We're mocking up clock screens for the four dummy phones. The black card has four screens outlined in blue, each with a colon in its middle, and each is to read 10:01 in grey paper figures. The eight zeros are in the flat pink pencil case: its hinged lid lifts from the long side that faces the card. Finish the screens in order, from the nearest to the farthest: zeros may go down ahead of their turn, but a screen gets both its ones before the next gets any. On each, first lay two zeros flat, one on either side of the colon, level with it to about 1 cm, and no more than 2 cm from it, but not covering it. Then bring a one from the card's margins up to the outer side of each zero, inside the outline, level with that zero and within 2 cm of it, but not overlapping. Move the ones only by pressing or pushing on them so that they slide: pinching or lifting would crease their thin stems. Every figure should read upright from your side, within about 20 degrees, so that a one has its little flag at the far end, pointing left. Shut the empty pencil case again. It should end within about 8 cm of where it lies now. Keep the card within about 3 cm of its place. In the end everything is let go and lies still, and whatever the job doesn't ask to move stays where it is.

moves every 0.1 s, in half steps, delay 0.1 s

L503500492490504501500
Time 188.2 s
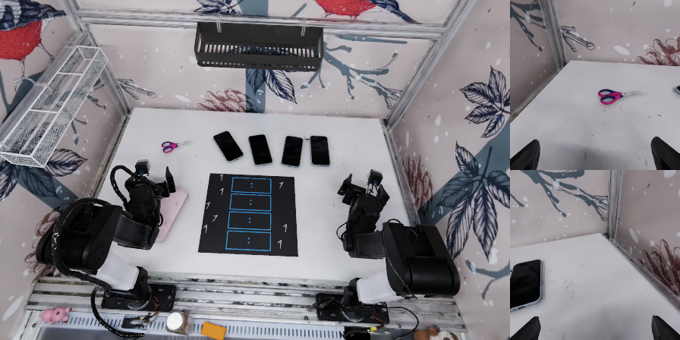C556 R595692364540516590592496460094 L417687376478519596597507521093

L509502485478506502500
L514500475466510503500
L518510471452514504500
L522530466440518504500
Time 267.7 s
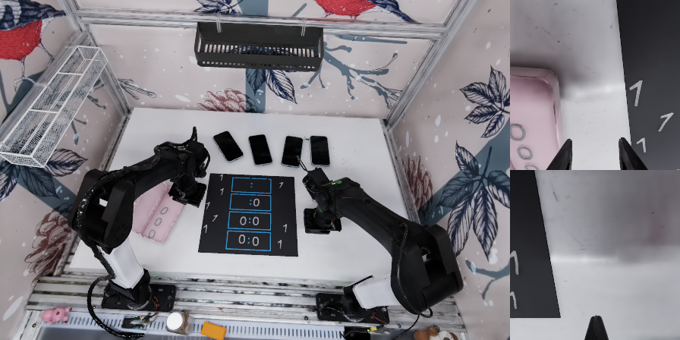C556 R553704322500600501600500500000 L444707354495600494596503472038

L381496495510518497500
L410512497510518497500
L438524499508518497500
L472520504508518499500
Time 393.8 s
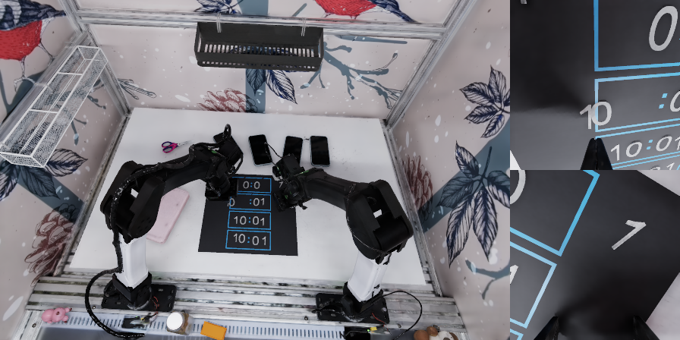C556 R535717356488596525589499546063 L479710358512599496599487492000

R512544469483500493500 L487504509510504501500
R512544469483502493500 L491494513510502501500
R512544469483500493500 L489494509508502501500
R512544469485500493500 L488494507506502502500
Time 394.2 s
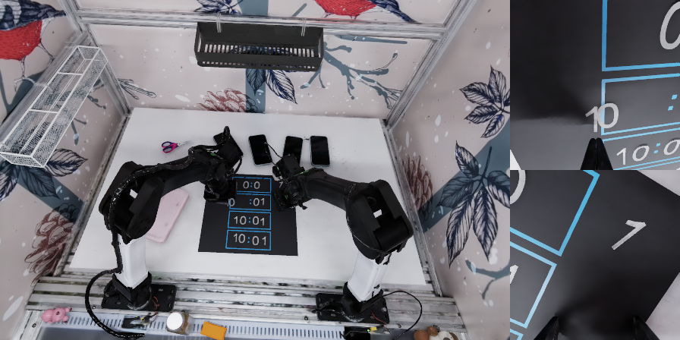C556 R535717356488596525589499546063 L478711358512599497599487492000

R512544469485500493500 L488494505506502502500
R512544469483502493500 L488494505
R512544469483502493500 L490494505
R512544469483502493500 L494492506
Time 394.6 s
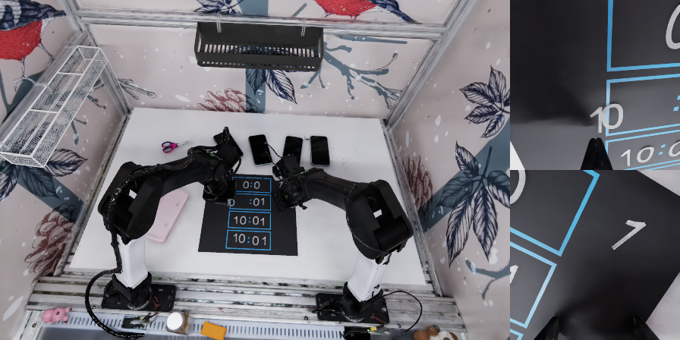C556 R535717356488596525589499546063 L477711359511599499599489491000

R512544469485500493500 L500494504
R512544469485500493500
R512544469483502493500
R512544469483502493500
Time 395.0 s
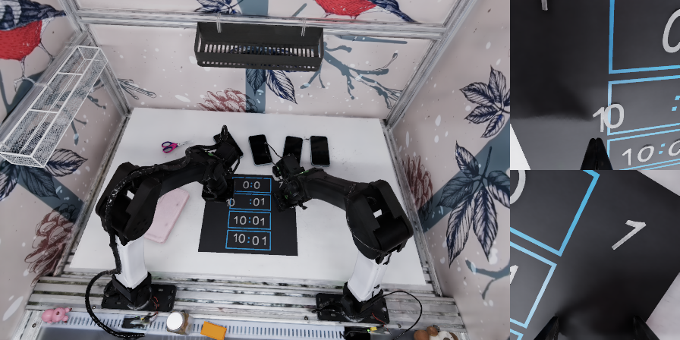C556 R535717356488596525589499546063 L477711359512599500599488491000

R512544469483500493500 L504510502
R512544469483500493500 L508518503
R512544469483502493500 L508524505
R512544469485502493500 L510530505
R512544469483500493500 L508534501
R512544469483502493500 L506538500494500502500
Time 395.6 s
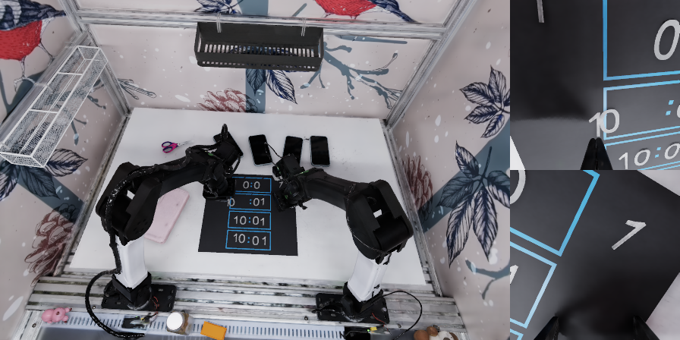C556 R535717356488596525589499546063 L478711361513599502599487490000

R512544469483500493500 L506532498494500502500
R512544469485502493500 L504528496494500502500
R512544469485502493500 L504524494494500502500
R512544469483502493500 L504524494494500504500
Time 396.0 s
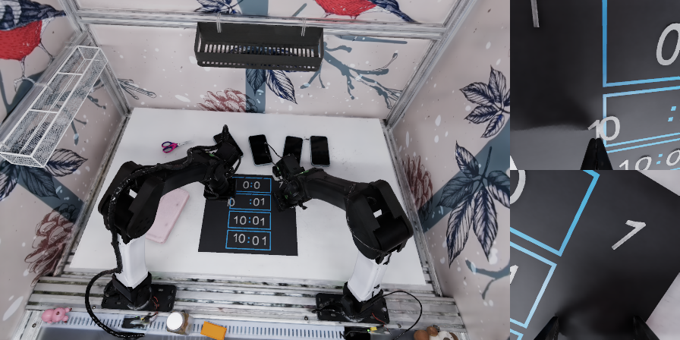C556 R535717356488596525589499546063 L478712362513599503599487490000

R512544469483502493500 L502524494494500504500
R512544469483500493500 L502524494494500504500
R512544469483502493500 L500520496494498502500
R512544469483502493500 L502510498
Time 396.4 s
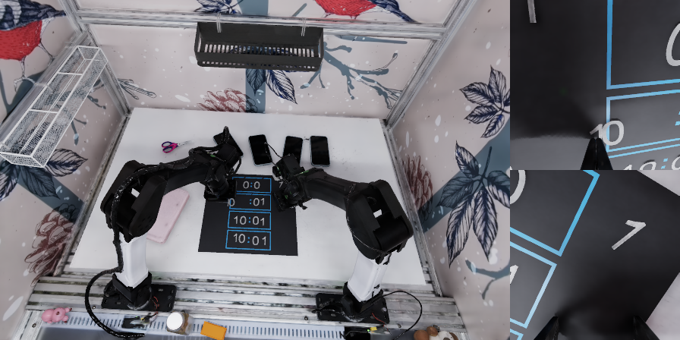C556 R535717356488596525589499546063 L478715361511599500599489491000

R512544469483502493500
R512544469483502493500 L504498502
R512544469485502493500 L504498502
R512544469483500493500
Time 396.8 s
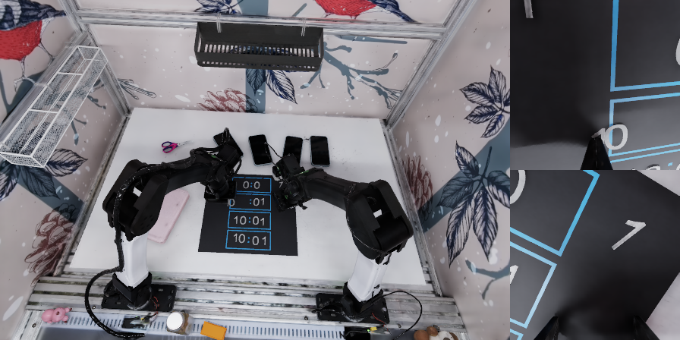C556 R535717356488596525589499546063 L478715361511599500599489491000

R512544469483500493500
R512544469483502493500
R512544469485502493500 L504498502
R512544469483502493500
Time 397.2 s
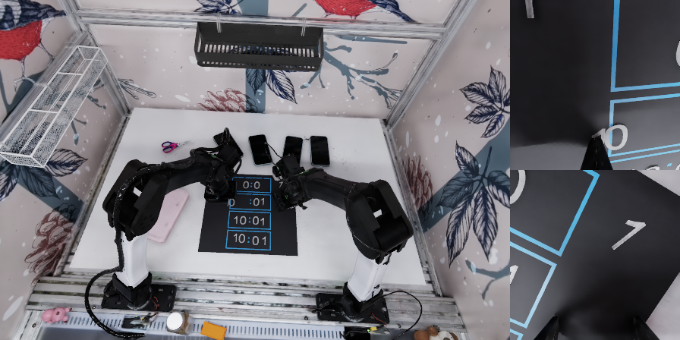C556 R535717356488596525589499546063 L478715361511599500599489492000

R512544469483502493500
R512544469483500493500
R512544469483500493500
R512544469485502493500 L502500498
R512544469483502493500 L504500496
R512544469483500493500 L504500496
R512544469483500493500 L502500498
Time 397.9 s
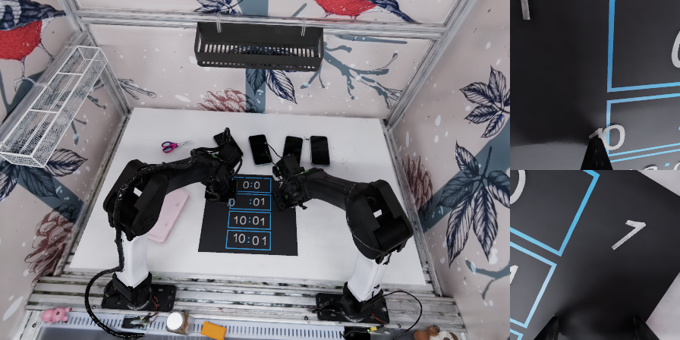C556 R535717356488596525589499546063 L479715361512599500599488491000

R512544469483502493500
R512544469485502493500
R512544469485500493500
R512544469483500493500
R512544469483500493500
R512544469483500493500
R512544469485502493500 L498508500
R512544469483502493500 L498518500
R512544469483502493500 L498518500
R512544469483500493500 L496516496
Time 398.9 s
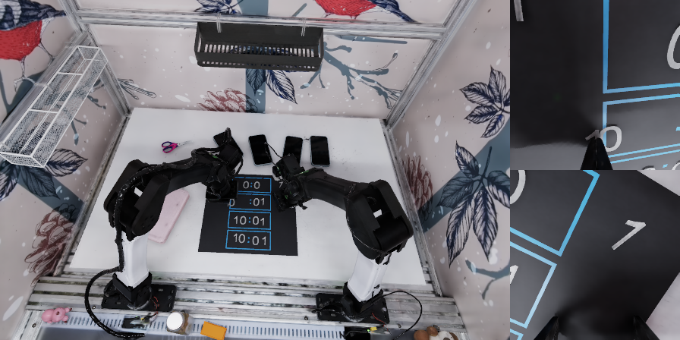C556 R535717356488596525589499546063 L479716361512599501599488491000

R512544469485500493500 L500516496
R512544469485502493500 L506516496
R512544469483502493500 L510516495
R512544469483500493500 L516516495
R512544469483500493500 L522516494
R512544469485500493500 L528516494
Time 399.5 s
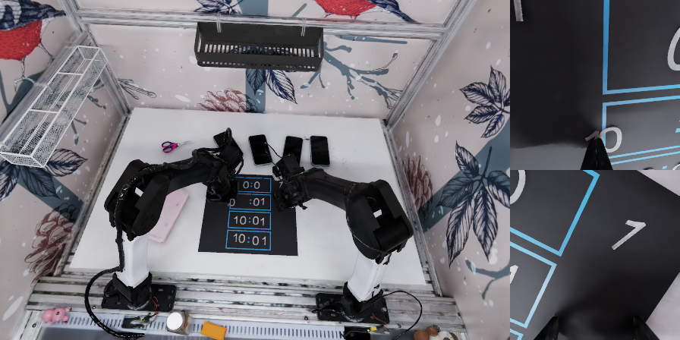C556 R535717356488596525589499546063 L480716361511599501599489492000

R512544469485500493500 L534516495
R512544469483502493500 L536516497
R512544469483500493500 L538518497496500500500
R512544469483502493500 L536518497
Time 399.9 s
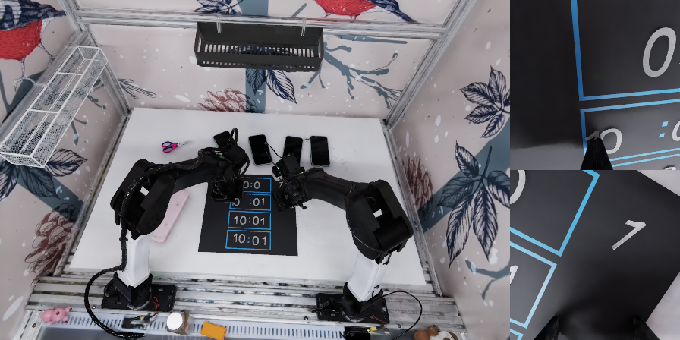C556 R535717356488596525589499546063 L485716362512599502599489492000

R512544469483500493500 L526518494
R512544469485502493500 L516518493
R512544469485500493500 L507518489
R512544469483500493500 L505518490
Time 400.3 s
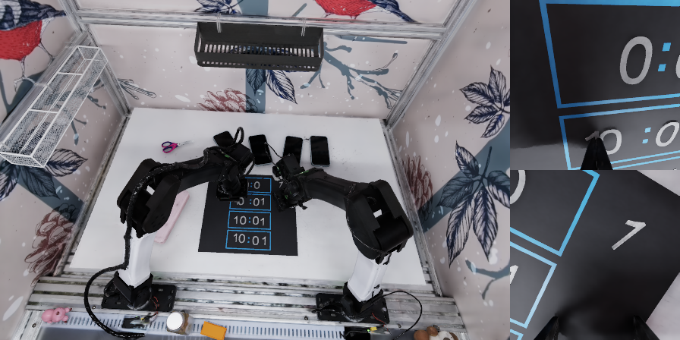C556 R535717356488596525589499546063 L487716363512599502599488493000

R512544469483500493500 L505518490
R512544469483500493500 L505518490
R512544469485502493500 L505518492
R512544469485502493500 L505518490
R512544469483500493500 L497466492
R512544469483500493500 L490414495
R512544469483500493500 L473416518
R512544469483502493500 L453434538496504500500
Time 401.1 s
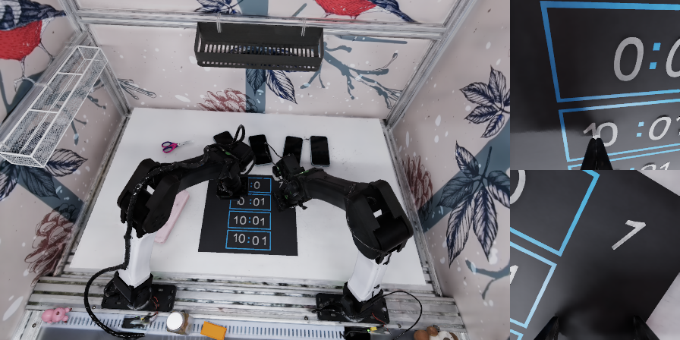C556 R535717356488596525589499546063 L488710364512599501599488493000

R512544469483502493500 L424460560494506500500
R512544469485500493500 L406478579492508503500
R512544469485500493500 L402494590490512503500
R512544469483502493500 L404506585486518503500
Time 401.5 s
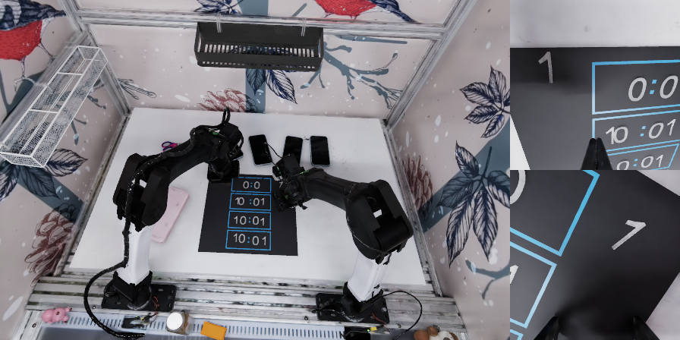C556 R535717356488596525589499546063 L477705378512599501599488495000

R512544469483502493500 L438524555488518503500
R512544469483502493500 L472534530490518501500
R512544469483500493500 L492526501492514501500
R512544469483500493500 L506510494494512498500
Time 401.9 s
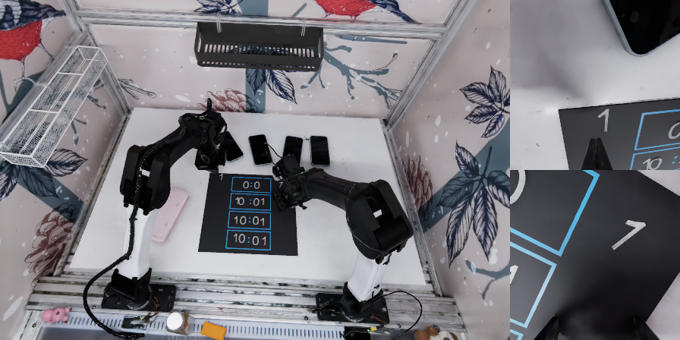C556 R535717356488596525589499546063 L468711388510599496599489492000

R512544469485500493500 L502494494498510498500
R512544469483502493500 L502488496498508498500
R512544469483500493500 L502490496498506498500
R512544469483502493500 L502490494
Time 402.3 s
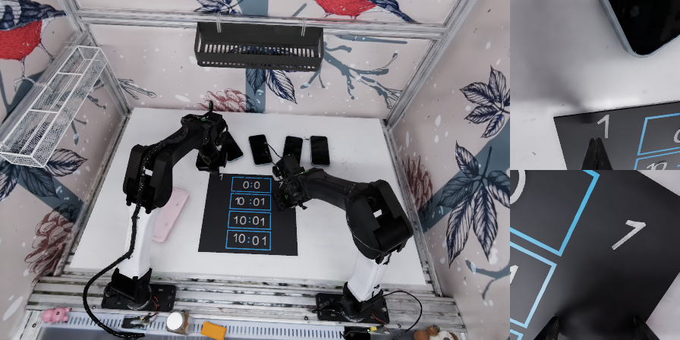C556 R535717356488596525589499546063 L469711388511599495599489490000

R512544469483502493500 L500496494
R512544469485500493500 L498498494
R512544469485500493500
R512544469483502493500
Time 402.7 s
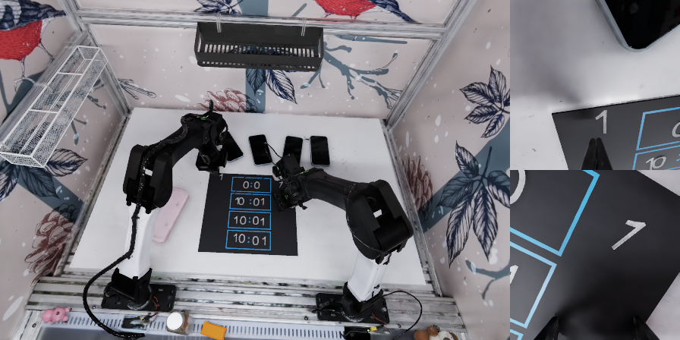C556 R535717356488596525589499546063 L469711387511599494599488488000

R512544469483500493500
R512544469483500493500
R512544469483502493500
R512544469485502493500
R512544469483502493500 L504506502
R512544469483500493500 L510516503
R512544469483500493500 L512522505
R512544469485502493500 L514528505
R512544469485502493500 L514528503
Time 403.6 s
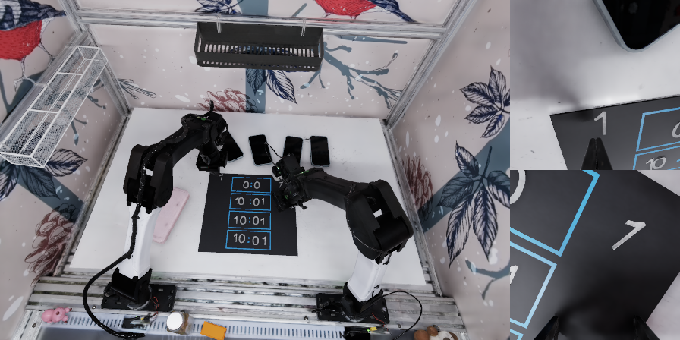C556 R535717356488596525589499546063 L469712387511599494598488487000

R512544469483500493500 L512524503
R512544469483500493500 L508518503
R512544469483500493500 L506516502
R512544469485502493500 L504514502
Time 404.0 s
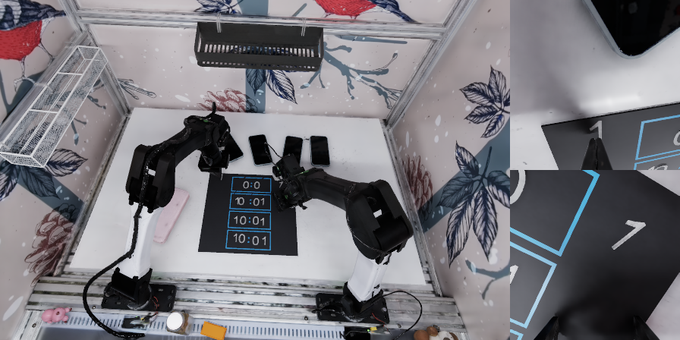C556 R535717356488596525589499546063 L471713388511599494598488486000

R512544469483502493500 L504514500
R512544469483502493500 L504514500
R512544469483500493500 L504514500
R512544469483500493500 L504512500
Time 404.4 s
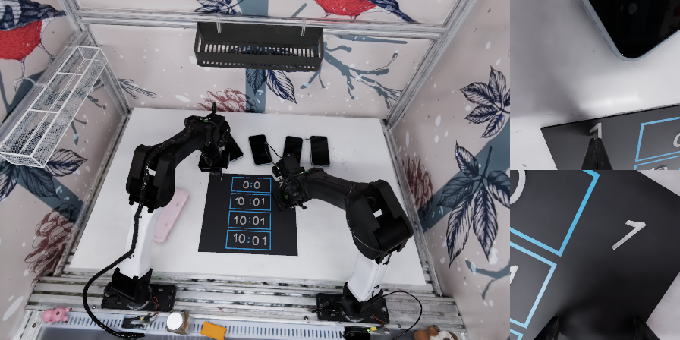C556 R535717356488596525589499546063 L471714388511599494598488487000

R512544469483502493500 L502508498
R512544469485500493500 L500504498
R512544469483500493500
R512544469483502493500
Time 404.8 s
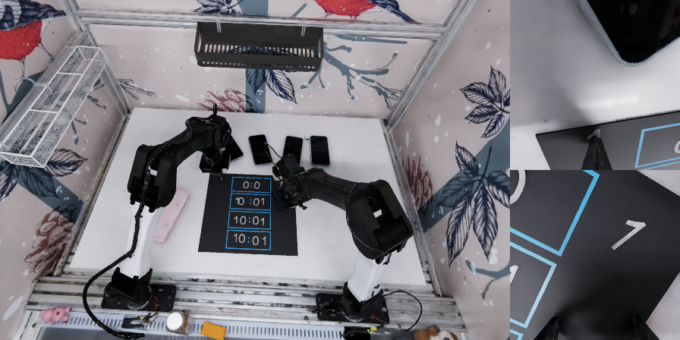C556 R535717356488596525589499546063 L471715388511599494599488488000

R512544469485500493500
R512544469485502493500
R512544469483502493500 L498514498
R512544469483500493500 L500528500
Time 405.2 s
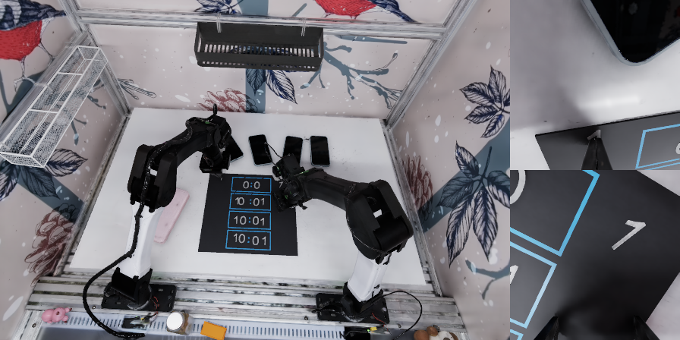C556 R535717356488596525589499546063 L471715388511599494599488488000

R512544469483500493500 L500528500
R512544469483502493500 L498526496
R512544469483500493500 L501526492
R512544469483500493500 L505526488
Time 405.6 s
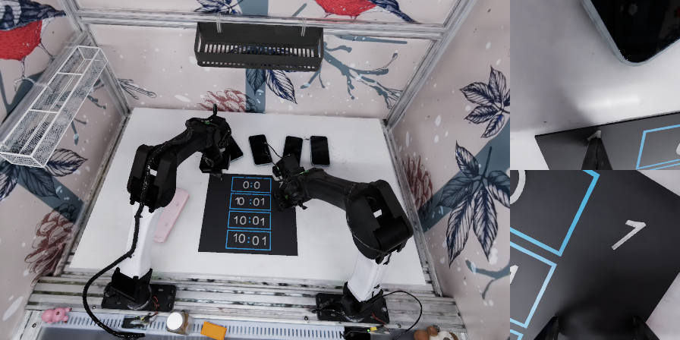C556 R535717356488596525589499546063 L471716388511599494599488488000

R512544469485500493500 L507526483
R512544469485500493500 L510526479
R512544469483502493500 L516526475
R512544469483500493500 L522526470
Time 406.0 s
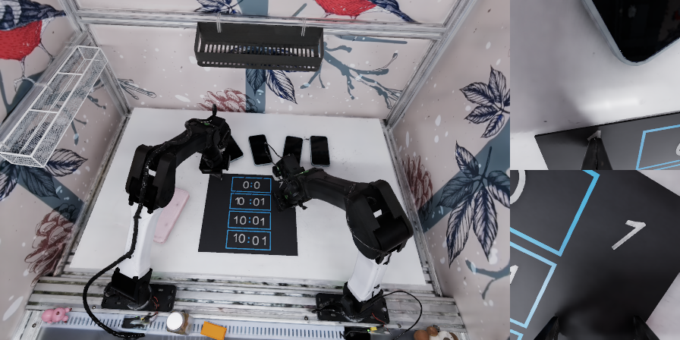C556 R535717356488596525589499546063 L471716388512599496599488489000

R512544469483500493500 L534524465494502502500
R512544469485502493500 L543524461492502501500
R512544469485502493500 L553524456492500501500
R512544469483502493500 L555524454490500499500
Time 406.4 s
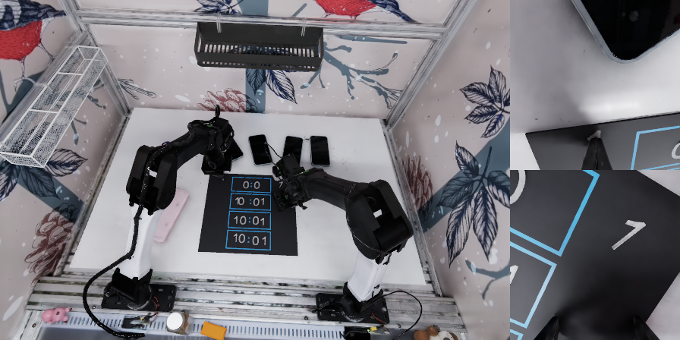C556 R535717356488596525589499546063 L475716387510599499599490490000

R512544469483500493500 L553524454490500499500
R512544469483500493500 L549524454488498499500
R512544469483500493500 L547524454488498499500
R512544469483502493500 L545524457488498499500
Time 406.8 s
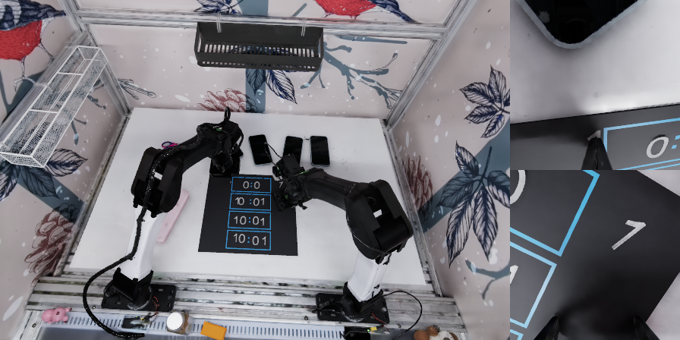C556 R535717356488596525589499546063 L481716384511599499599489491000

R512544469485502493500 L543526459488498501500
R512544469483500493500 L539526461488496501500
R512544469483500493500 L528524468490498501500
R512544469483500493500 L518524475490498501500
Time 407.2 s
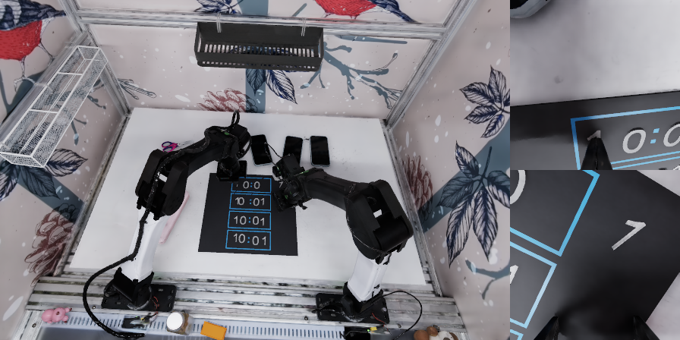C556 R535717356488596525589499546063 L487716380511599499599489493000

R512544469485502493500 L510524479490500501500
R512544469483500493500 L507524483490500501500
R512544469483500493500 L507524483490502501500
R512544469483500493500 L507524483490502501500
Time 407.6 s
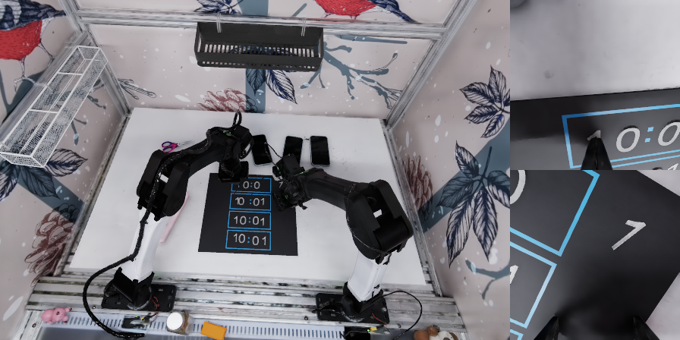C556 R535717356488596525589499546063 L488716380511599498599489493000

R512544469483500493500 L505524484490502501500
R512544469485500493500 L505524484492502501500
R512544469483502493500 L513524485492502501500
R512544469483500493500 L521526486492502501500
R512544469483500493500 L521526486492502501500
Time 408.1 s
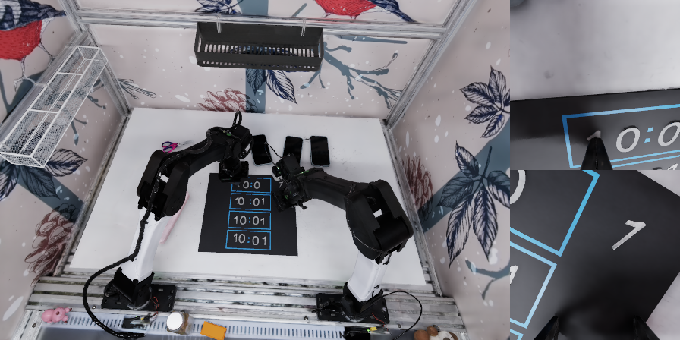C556 R535717356488596525589499546063 L488716380511599498599489494000

R512544469485502493500 L519526485492502501500
R512544469483502493500 L517526483492504501500
R512544469483500493500 L515526483492504501500
R512544469483500493500 L513526485492504499500
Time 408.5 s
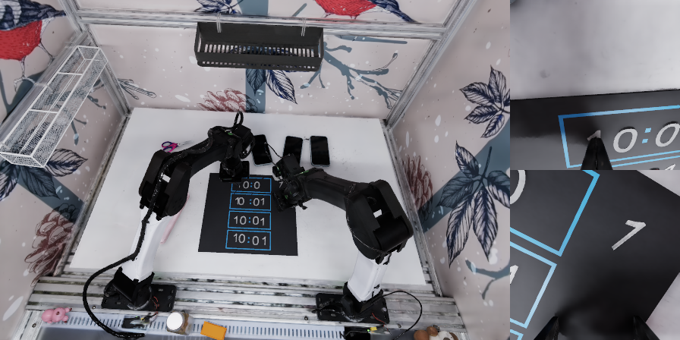C556 R535717356488596525589499546063 L488716380510599497599489495000

R512544469483500493500 L513526483494504498500
R512544469483500493500 L513526483494504498500
R512544469483500493500 L513526483494504498500
R505510486492502497500 L507526491496502500500
R498474500500502502500 L500526500500500500500
R498448500 L500462500
R498420500 L500398500
R497424510498510504460 L490402501506510502540
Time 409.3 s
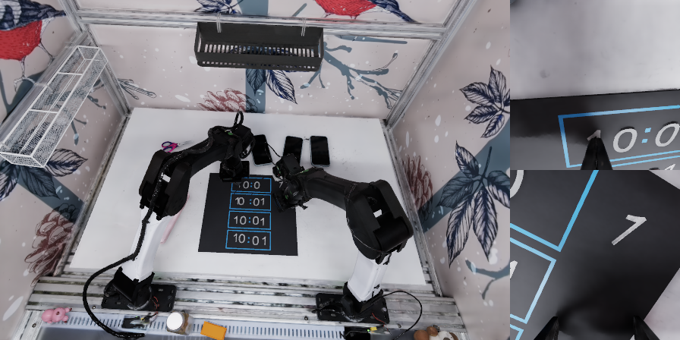C556 R535716355489597523589499546063 L488714380510599496599489495000

R499440516496520506460 L476420504514520501540
R503470518489534509460 L449458494519532507540
R507488516483542509476 L438466499527542508525
R505498518479548510489 L439458519536548503517
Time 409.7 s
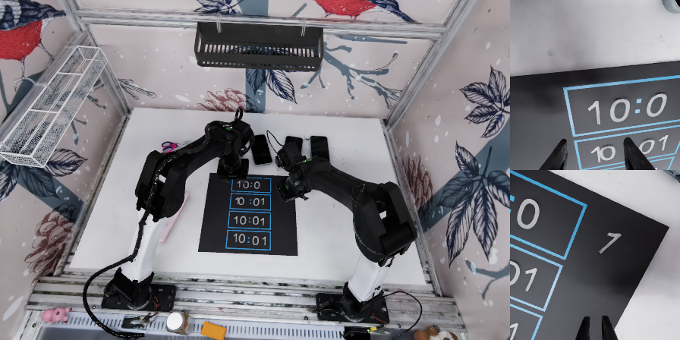C556 R535707359489596524594502535000 L485710375508600495598492483059

R505502518477550512500 L439450537544550501505
R503500516477550512500 L439452547548552498500
R503498518477552512500 L439458545548554500500
R501498518477552512500 L453480544544546501500
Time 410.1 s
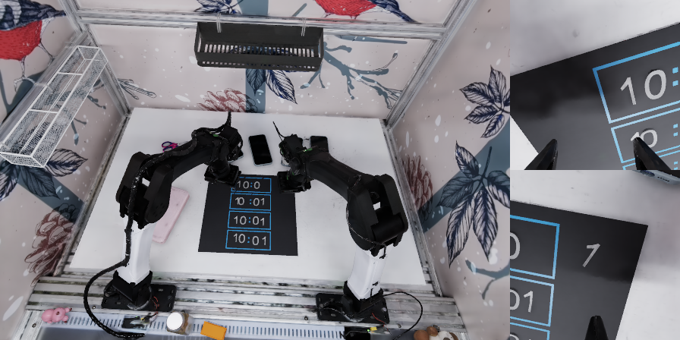C556 R535707363489598518599509511000 L475709375507600505592496460063

R501500516475552512500 L467496543540538499500
R503500514475552512500 L483490543534526497500
R503500514475552512500 L493476543528516498500
R501504514475552512500 L497458544526508496500
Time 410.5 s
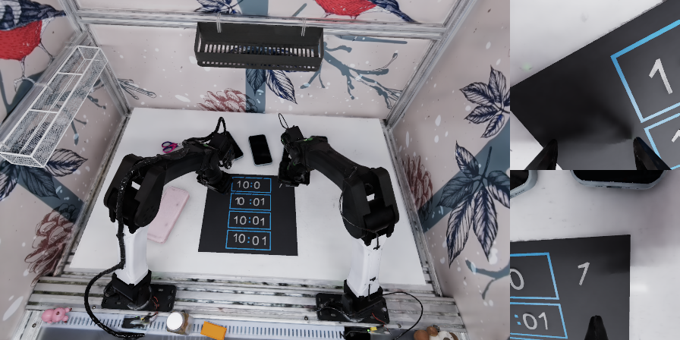C556 R534707367488598514598514488000 L471714375507599511585499448063

R499508516475552512500 L497456540522504496500
R491524515477542510500 L495456535520502499500
R485536513481534507500 L492458531518502499500
R486530503484522505500 L494460527516502499500
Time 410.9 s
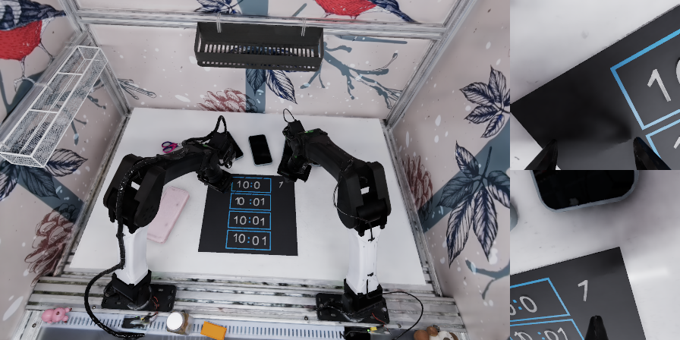C556 R532709372485599508591517463000 L472713378508598516584502446063

R490516497490512503500 L498470520510500499500
R492500497494506502500 L499486510
R494496498 L502496506
R494496498
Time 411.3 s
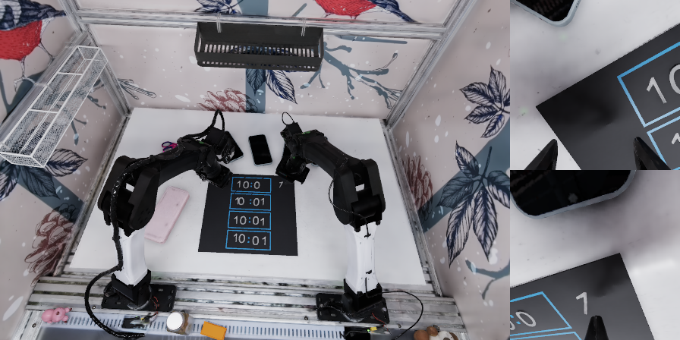C556 R531711371484599505589516458000 L471709380509597521584504446063

R494496498
R496498498
R498502496 L500506496
R500506494 L500506494
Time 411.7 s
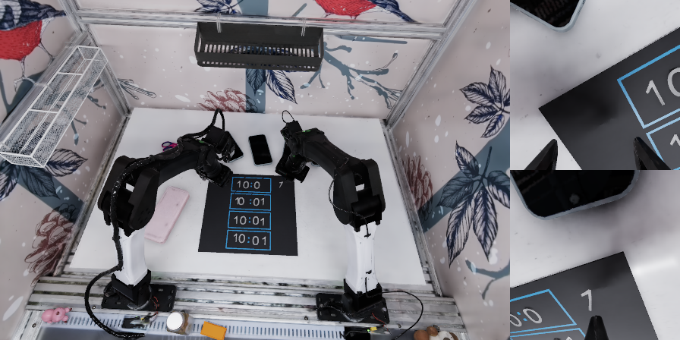C556 R530710372484598505589517457000 L471708381509597522584504446063

R500506496 L500506496
L500506496
L500506498
L500506498
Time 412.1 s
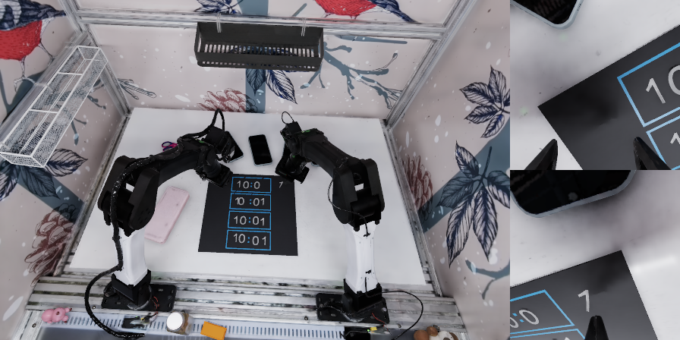C556 R530711371484599504589516457000 L471708381509597521584504446063

L500506498
L500506498
L500506498
L500506498
L500504498
L500504500
L500504500
L500504498
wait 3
R496508502 L498514502
R492516503 L498530506
R488522505 L498536504
